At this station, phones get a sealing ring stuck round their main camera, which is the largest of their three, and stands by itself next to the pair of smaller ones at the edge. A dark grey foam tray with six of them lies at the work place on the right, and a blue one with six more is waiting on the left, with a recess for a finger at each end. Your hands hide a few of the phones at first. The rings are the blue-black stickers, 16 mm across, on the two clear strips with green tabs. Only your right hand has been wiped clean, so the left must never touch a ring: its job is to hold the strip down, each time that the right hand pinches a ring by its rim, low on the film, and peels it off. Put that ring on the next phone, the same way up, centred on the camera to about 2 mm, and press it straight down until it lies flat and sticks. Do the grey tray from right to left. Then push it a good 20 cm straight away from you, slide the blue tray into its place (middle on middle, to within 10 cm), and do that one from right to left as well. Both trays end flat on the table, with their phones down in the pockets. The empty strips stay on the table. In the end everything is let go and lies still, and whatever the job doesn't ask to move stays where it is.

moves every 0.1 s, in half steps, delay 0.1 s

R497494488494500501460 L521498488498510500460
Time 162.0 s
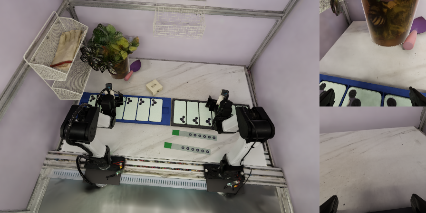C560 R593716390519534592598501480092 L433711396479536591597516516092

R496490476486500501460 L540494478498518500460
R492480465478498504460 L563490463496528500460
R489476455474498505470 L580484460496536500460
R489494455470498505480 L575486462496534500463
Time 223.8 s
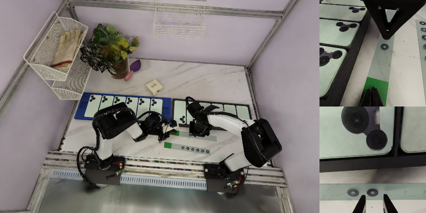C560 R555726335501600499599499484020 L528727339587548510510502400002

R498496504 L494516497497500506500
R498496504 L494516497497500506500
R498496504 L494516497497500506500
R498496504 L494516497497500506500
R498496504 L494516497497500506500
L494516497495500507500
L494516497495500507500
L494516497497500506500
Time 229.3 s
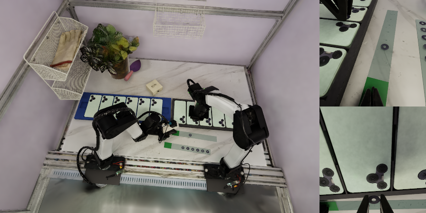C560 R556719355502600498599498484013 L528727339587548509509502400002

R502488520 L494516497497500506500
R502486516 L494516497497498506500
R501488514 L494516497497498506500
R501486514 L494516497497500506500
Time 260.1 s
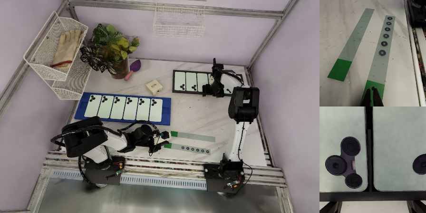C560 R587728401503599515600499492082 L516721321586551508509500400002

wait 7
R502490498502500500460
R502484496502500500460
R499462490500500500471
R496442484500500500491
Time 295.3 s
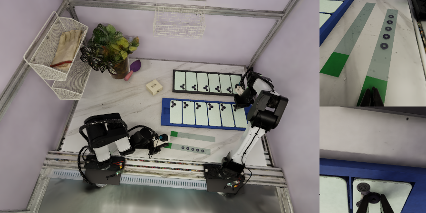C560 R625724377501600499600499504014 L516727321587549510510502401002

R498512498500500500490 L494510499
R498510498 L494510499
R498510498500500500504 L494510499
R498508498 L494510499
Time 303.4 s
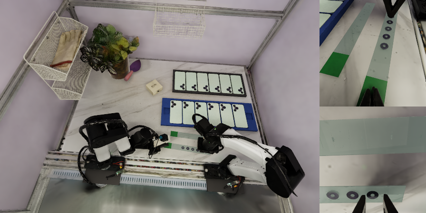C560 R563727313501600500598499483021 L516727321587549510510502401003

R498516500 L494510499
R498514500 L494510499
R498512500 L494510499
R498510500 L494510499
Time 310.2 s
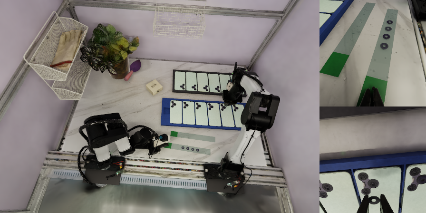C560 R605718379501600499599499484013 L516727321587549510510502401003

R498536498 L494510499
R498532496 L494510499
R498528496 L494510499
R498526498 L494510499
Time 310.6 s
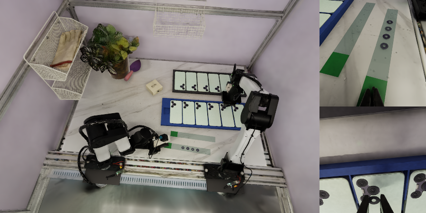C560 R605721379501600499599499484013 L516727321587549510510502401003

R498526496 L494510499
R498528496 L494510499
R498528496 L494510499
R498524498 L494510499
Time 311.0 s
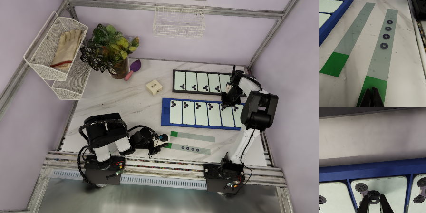C560 R605724379501600499599499484013 L516727321587549510510502401003

R498518496 L494510499
R498514498 L494510499
R498512498 L494510499
R498512498 L494510499
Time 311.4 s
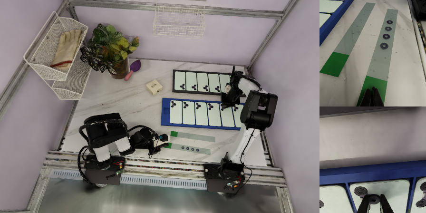C560 R605725379501600499599499484013 L516727321587549510510502401003

R498512498 L494510499
R498510498 L494510499
R498510498 L494510499
R498510498500500500527 L494510499
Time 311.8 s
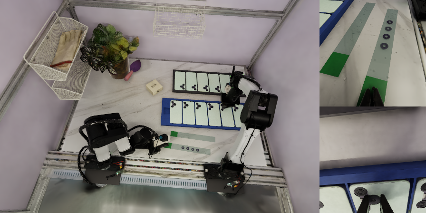C560 R605725379501600499599499484013 L516727321587549510510502401003

R498510498500500500527 L494510499
R502510498500500498517 L494510499
R510510495 L494510499
R510510495 L494510499
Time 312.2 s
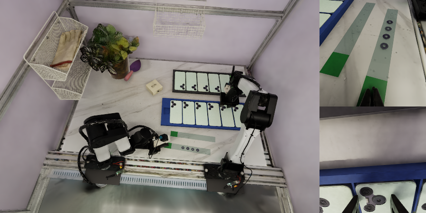C560 R604725379498600500599502484039 L516727321587549510510502401003

R510510495 L494510499
R510500495 L494510499
R510490497 L494510499
R510474497 L494510499
R510460497 L494510499
R494448479 L494510499
R474440458 L494510499
R462438444 L494510499
R451446433 L494510499
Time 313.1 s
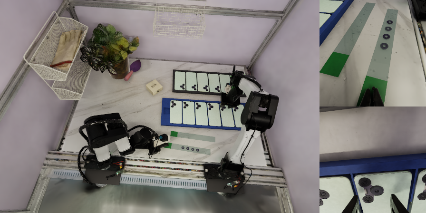C560 R603721375499600499599501484039 L516727321587549510510502401003

R443460431 L494510499
R440476424 L494510499
R461480452 L494510499
R461478458506504497481 L494510499
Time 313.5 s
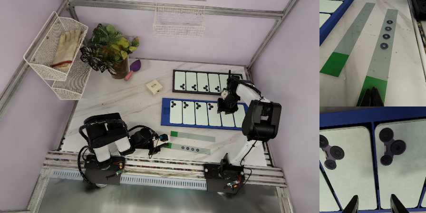C560 R594718362499600496599500485039 L516727321587549510510502401003

R459480456508504497481 L494510499
R445482437506504497490 L494510499
R459478456506502497500 L494510499
R462478460508504497500 L494510499
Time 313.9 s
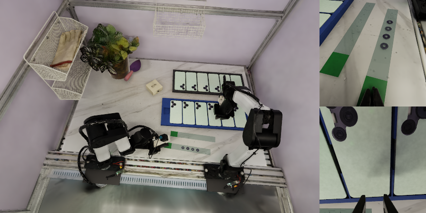C560 R587717354499600497599500485021 L516727321587549510510502401003

R459484452506506497500 L494510499
R447486433 L494510499
R461484454504504498500 L494510499
R465484455504506498500 L494510499
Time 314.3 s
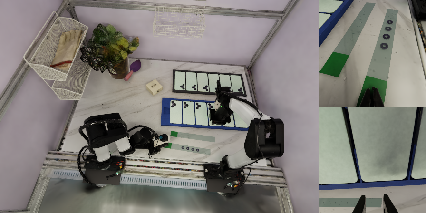C560 R580717346500600499599500486021 L516727321587549510510502401003

R460486446504506498500 L494510499
R448488427 L494510499
R464486447504504498500 L494510499
R467486449502508498500 L494510499
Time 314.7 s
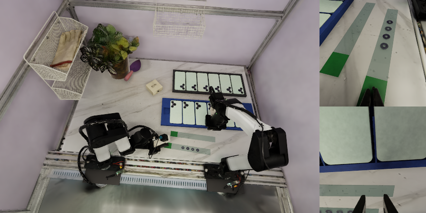C560 R572716338500600500599500487021 L516727321587549510510502401003

R464490441500508498500 L494510499
R452492424500506498500 L494510499
R468488443500508498500 L494510499
R470492445500510498500 L494510499
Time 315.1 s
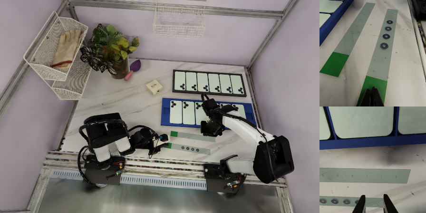C560 R565716329500600500599500488021 L516727321587549510510502401003

R466496441500510498500 L494510499
R459500430500508498500 L494510499
R470496445500510498500 L494510499
R484508461500512498500 L494510499
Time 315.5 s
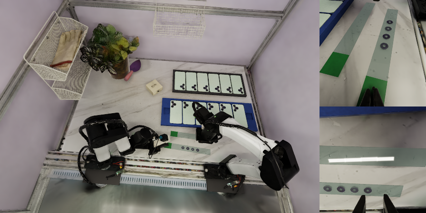C560 R559717320500600500599500488021 L516727321587549510510502401003

R493518473500512498500 L494510499
R494524479502508498500 L494510499
R491520487504506500500 L494510499
R489516495506504501500 L494510499
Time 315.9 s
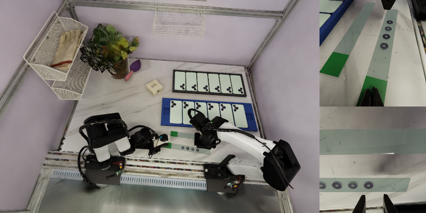C560 R558721316502600498599498485021 L516727321587549510510502401003

R492514497504504502500 L494510499
R492514497 L494510499
R491512495 L494510499
R491512493 L494510499
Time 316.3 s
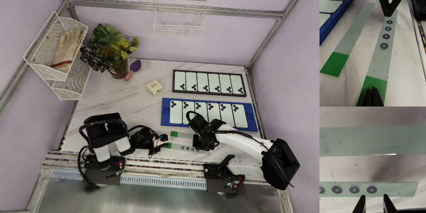C560 R557724315501600499599499484021 L516727321587549510510502401003

R493510495 L494510499
R496504496 L494510499
L494510499
L494510499
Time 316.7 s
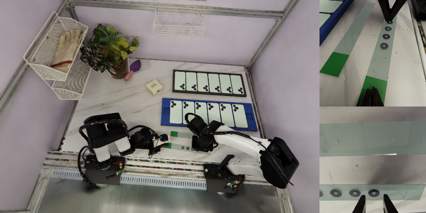C560 R556725315501600499599499483021 L516727321587549510510502401003

L494510499
L494510499
L494510499
L494510499
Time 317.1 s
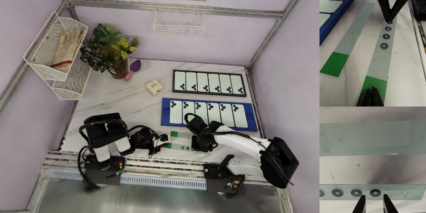C560 R556725315500600499599499483021 L516727321587549510510502401003

L494510499
R504498500 L494510499
R504498500 L494510499
R504500500 L494510499
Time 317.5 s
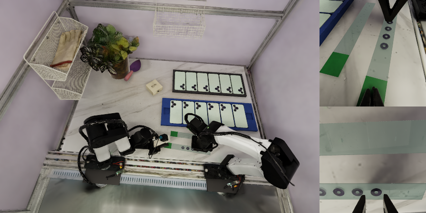C560 R556725315500600500599500483021 L516727321587549510510502401003

R504500500 L494510499
L494510499
L494510499
L494510499
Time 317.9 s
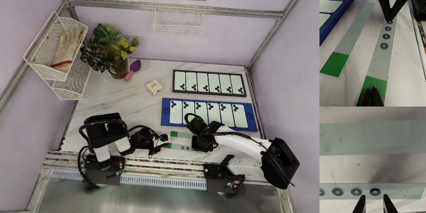C560 R556725315501600500599499483021 L516727321587549510510502401003

L494510499
L494510499
R502506500 L494510499
R502512498 L494510499
R502512498 L494510499
R496512502 L494510499
R493512507 L494510499
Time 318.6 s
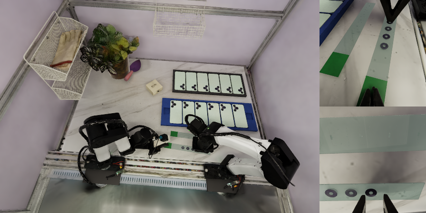C560 R557726313502600498599498483021 L516727321587549510510502401003

R493514507 L494510499
R495514507 L494510499
R495512507 L494510499
R493512507 L494510499
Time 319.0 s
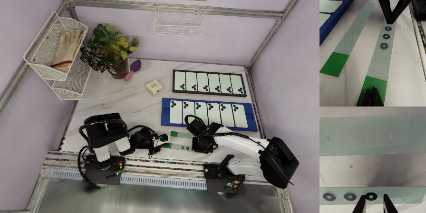C560 R557728314502600499599498483021 L516727321587549510510502401003

R495510507 L494510499
R494508505 L494510499
R496506504 L494510499
R496506504 L494510499
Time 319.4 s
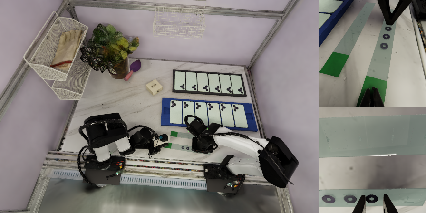C560 R557728314501600499599498483021 L516727321587549510510502401003

R496506502 L494510499
R496506502 L494510499
R496506502 L494510499
R496506502 L494510499
R496506502502500500488 L494510499
R496506502502500500488 L494510499
R500506502500500500494 L494510499
R502506502 L494510499
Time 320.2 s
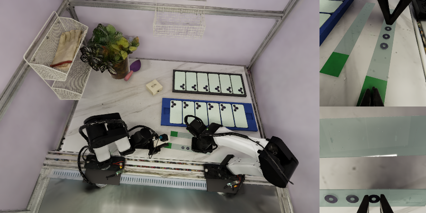C560 R556728314501600500599499483013 L516727321587549510510502401003

R502506502 L494510499
R500506500 L494510499
R502502498500500498504 L494510499
R504496498 L494510499
R504484498 L494510499
R502470500 L494510499
R507428513 L494510499
R515388527 L494510499
R523400552 L494510499
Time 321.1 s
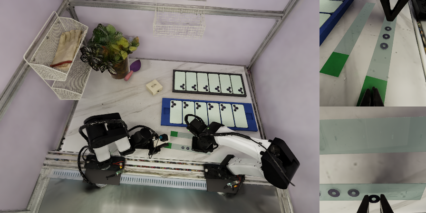C560 R556721316500600501598500482013 L516727321587549510510502400003

R539434562 L494510499
R550470561493494495500 L494510499
R534484541493490495500 L494510499
R526484554498488500500 L494510499
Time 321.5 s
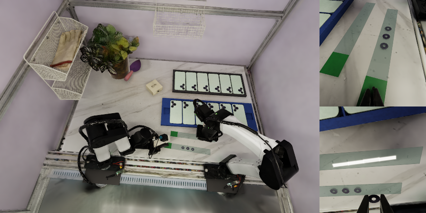C560 R563714327502600500597498478013 L516727321587549510510502400003

R525484566500488502500 L494510499
R533486583502492502500 L494510499
R521488566502492504500 L494510499
R517488569504490504500 L494510499
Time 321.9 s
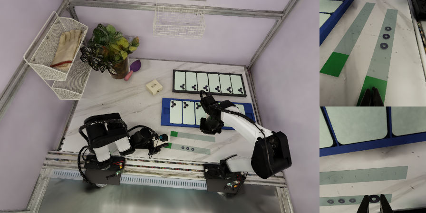C560 R568714336502600497598497480013 L516727321587549510510502400003

R520486578506490503500 L494510499
R528486594506494503500 L494510499
R522488574506494503500 L494510499
R522490574506494503500 L494510499
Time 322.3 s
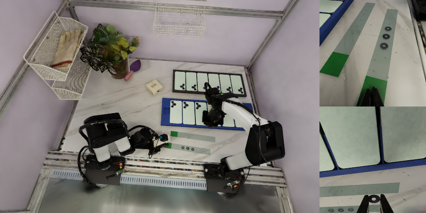C560 R572714347502600498598497480013 L516727321587549510510502400003

R524488578504494504500 L494510499
R532488593504494504500 L494510499
R523490572504494504500 L494510499
R523490566502494504500 L494510499
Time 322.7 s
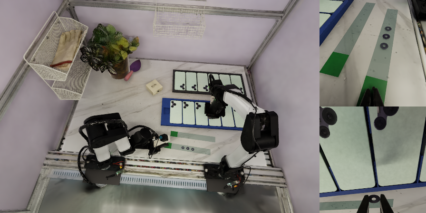C560 R577714359502600499598498481013 L516727321587549510510502400003

R525490568502494502500 L494510499
R530490581 L494510499
R525490566 L494510499
R521498548 L494510499
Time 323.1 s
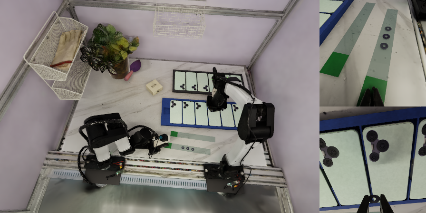C560 R581714370502600500598498482013 L516727321587549510510502400003

R516504539 L494510499
R516508535 L494510499
R513508533 L494510499
R511502529 L494510499
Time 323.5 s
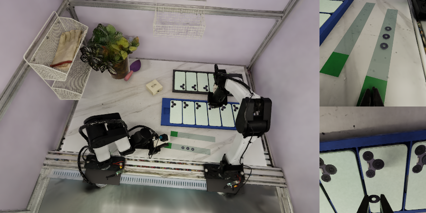C560 R583716374502600499599498483013 L516727321587549510510502400003

R509500529 L494510499
R509498527 L494510499
R509500527 L494510499
R509500527 L494510499
